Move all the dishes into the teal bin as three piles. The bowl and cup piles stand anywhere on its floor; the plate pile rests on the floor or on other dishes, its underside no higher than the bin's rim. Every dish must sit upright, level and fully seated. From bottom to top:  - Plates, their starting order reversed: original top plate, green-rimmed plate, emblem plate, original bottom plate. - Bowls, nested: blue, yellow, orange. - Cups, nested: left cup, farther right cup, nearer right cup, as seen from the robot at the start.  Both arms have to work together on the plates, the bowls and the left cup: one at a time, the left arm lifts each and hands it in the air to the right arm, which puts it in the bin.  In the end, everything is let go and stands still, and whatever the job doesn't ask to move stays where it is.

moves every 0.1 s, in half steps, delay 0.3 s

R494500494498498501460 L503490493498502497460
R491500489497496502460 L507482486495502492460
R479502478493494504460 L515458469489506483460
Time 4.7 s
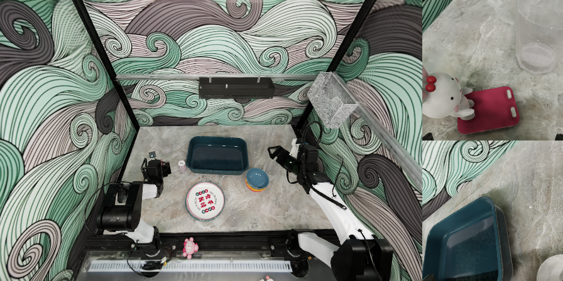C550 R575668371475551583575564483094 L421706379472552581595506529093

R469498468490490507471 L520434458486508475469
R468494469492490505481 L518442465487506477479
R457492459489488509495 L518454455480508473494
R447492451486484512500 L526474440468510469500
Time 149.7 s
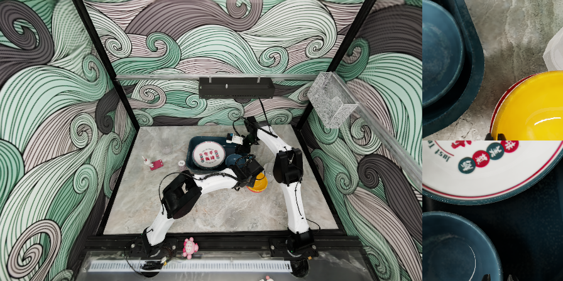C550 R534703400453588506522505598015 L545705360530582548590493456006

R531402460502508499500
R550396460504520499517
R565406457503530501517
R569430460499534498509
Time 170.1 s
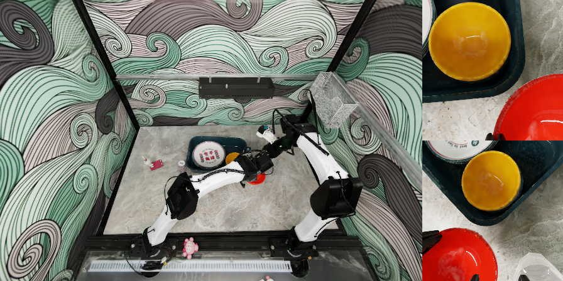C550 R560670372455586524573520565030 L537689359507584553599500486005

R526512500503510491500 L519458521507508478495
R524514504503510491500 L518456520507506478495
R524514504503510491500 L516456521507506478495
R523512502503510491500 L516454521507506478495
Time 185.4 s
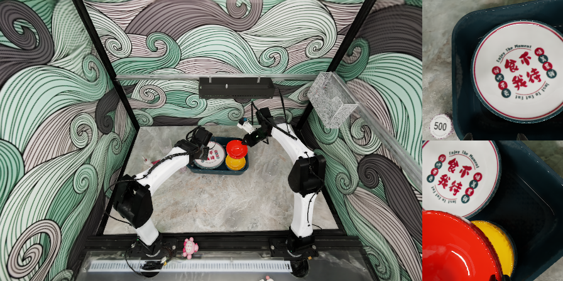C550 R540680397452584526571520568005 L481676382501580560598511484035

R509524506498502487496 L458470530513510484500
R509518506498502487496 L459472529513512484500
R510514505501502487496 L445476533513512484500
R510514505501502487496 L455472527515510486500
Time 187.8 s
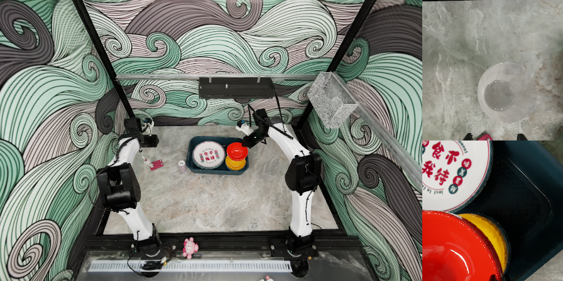C550 R541684397459588523572516567005 L420684405516577562599489488035

L491512520514510496500
L494508516514510496500
L499504513514510496500
L502506511514508496500
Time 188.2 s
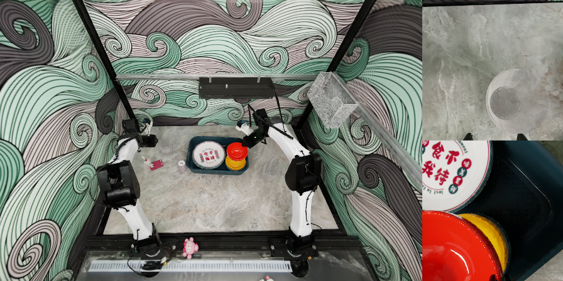C550 R541684397459588523572516567005 L418686407517575564598489486035

L505506511514508496500
L505508511512508497500
L505504511512508497500
L505500511512508497500
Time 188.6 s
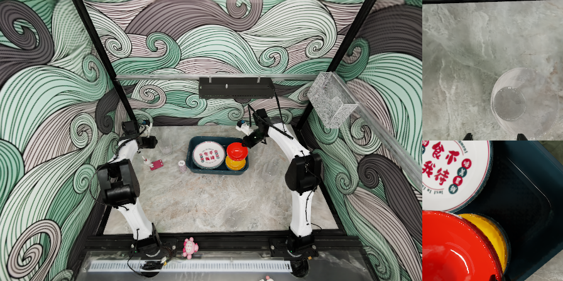C550 R541684397459588523572516567005 L416689408518575564598489485035

L504494509512508497500
L504492509512508497500
L505492508512508497500
L505492508511508495500
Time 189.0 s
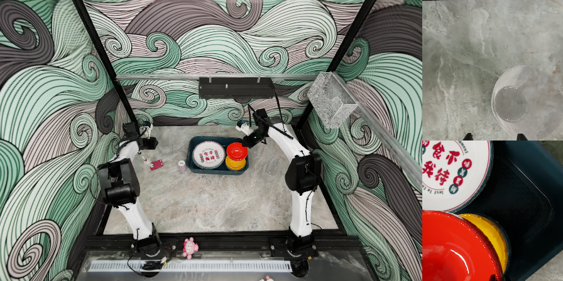C550 R541684397459588523572516567005 L416691408518575564598489485035

L504492507509506496500
L502488506508504497500
L502492503506502498500
L501494502
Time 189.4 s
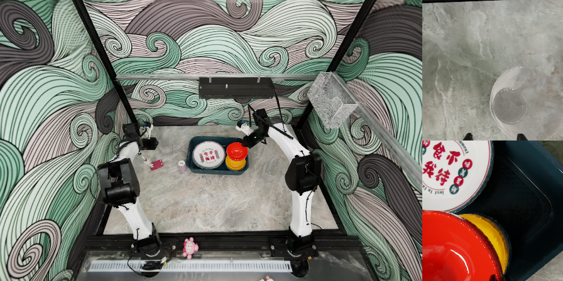C550 R541684397459588523572516567005 L417692408520573565598488484035

hold
L500494500
L499496498
L499496498
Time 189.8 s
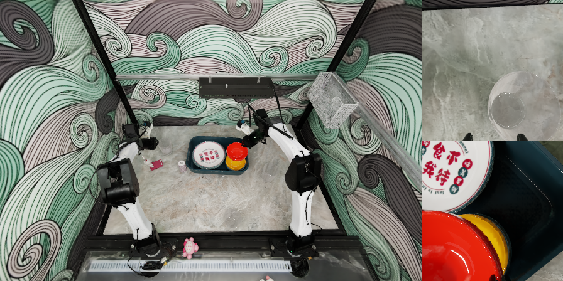C550 R541684397459588523572516567005 L417691409522571567597487481035

L499496498
L499496498
L499496498
L499496498
L499496498
L499496498
L497496499
L498496501
L498496501
L498496501
L498496501
L500494500
R499514498 L499506510
R501528497499502503496 L501516521
R502550496496502505496 L502528532
R501558494495502508496 L505538540
R499546498498500508496 L508546545
R498534504501502509496 L507544541
R499526506502502506496 L509534535
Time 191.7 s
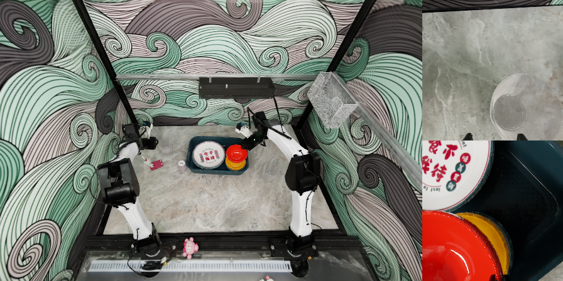C550 R541690396458588521572518567005 L417691410521570568598488482035

R499526503 L512524533
R500526500 L512522530
R501530497 L513524527
R502526496 L511526524
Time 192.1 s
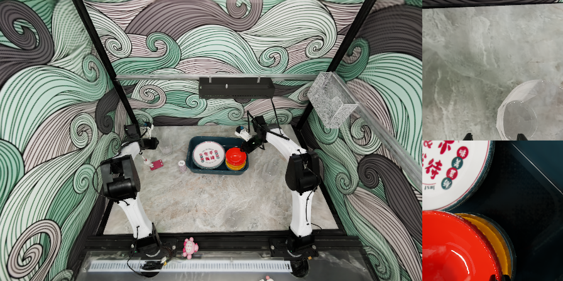C550 R541695396456587521571520567005 L416696414520571568598488483035

R502528496 L511528524
R502528496 L512530526
R504530495 L512530526
R503526493 L514528522
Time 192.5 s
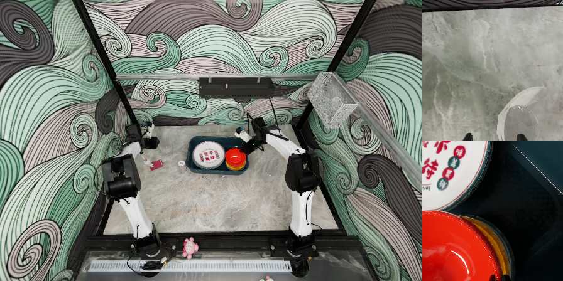C550 R540697396455587522571520568005 L416697415520570568598488483035

R503522493 L513522520
R504518495 L512518518
R503516493 L511518517
R503518493 L511520517
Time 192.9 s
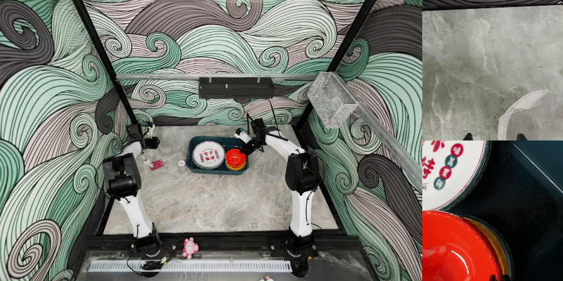C550 R540699396455587522571520568005 L416698416520570568598488483035

R503516493 L511520517
R502510496 L510520512
R502506499 L506512506
L501502502
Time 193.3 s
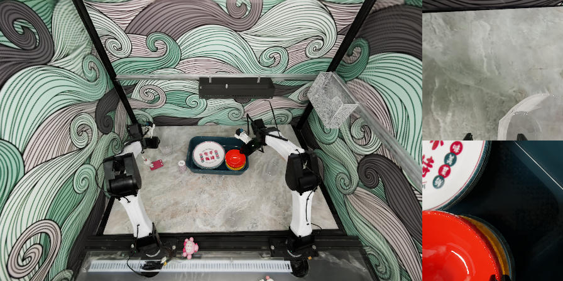C550 R541700396455587521571520568005 L417699418520570568598488483035

L498496501
hold
hold
hold
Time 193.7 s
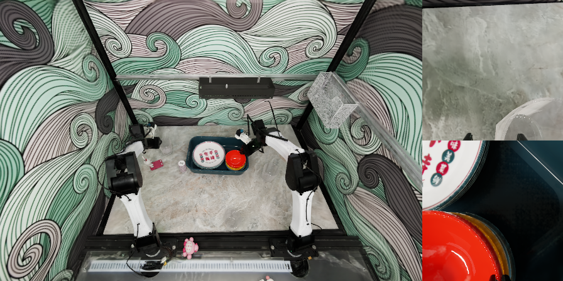C550 R541701396455587521571521567005 L418701419521571567598488482035

R500504500
R500506500
R500508500
R500512500
R500512500
R500514500
R500514500
R499516498
R499514498
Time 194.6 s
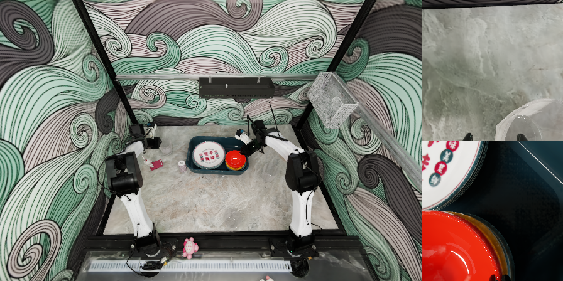C550 R541701396455587521572521567005 L418701419521571567598488482035

R500514500
R500500500500500500496
hold
hold
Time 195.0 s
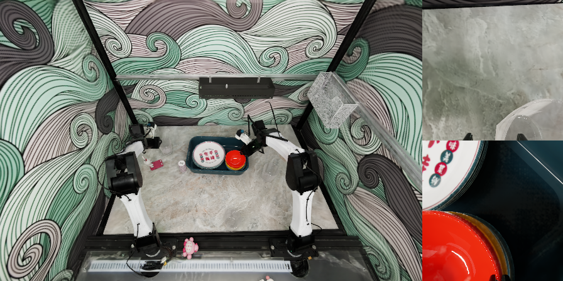C550 R541702396454586521571522566005 L418701419521571567598488482035

hold
R497500499500500500514 L500500500500500500464
R499500498500500500510 L500500500500500500464
R500502500500500500507 L500500500500500500485
R503504498 L501504497498502501494
R503504498 L501504497498502501494
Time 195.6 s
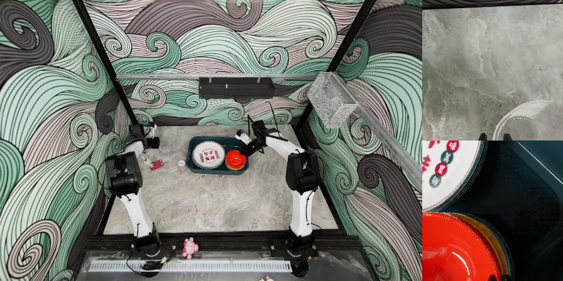C550 R541701396453586521571523566011 L418701419521570568598488482011

R503504498 L502504499498502501494
R505504497
R505490497
R505476497
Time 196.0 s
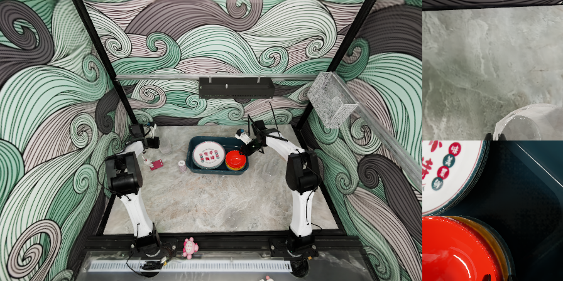C550 R540701396452585522571523566014 L418700419521571568598488483006

R505446497 L502492499
R504416499 L502484499
R504410499 L500480500
R487400473503502498500 L499450503
R468394444505506497500 L499422503
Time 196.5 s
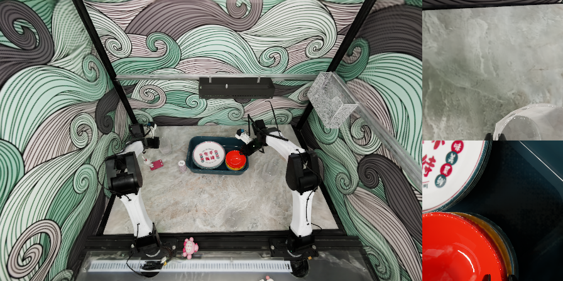C550 R541700395453586520571524566014 L418701419521571567598488482006

R450378427509510499521 L501390502
R435368418513512498521 L504370495
R434380417513514498512 L525368469
R440402420512520497500 L546372446
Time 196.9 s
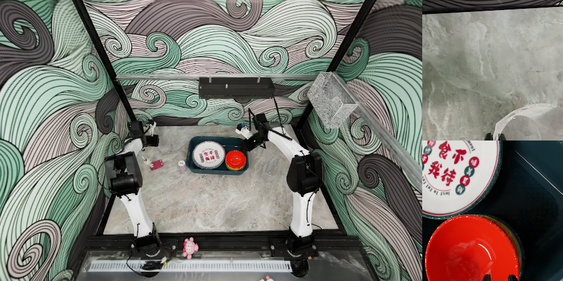C550 R538687393453585522572523566019 L417696419521572566598488482006

R453432428508522495500 L566406426500502500494
R460450435508522495500 L574440423
R465456446509522496500 L572478420496500498494
R481466467509520496500 L547500441495498496494
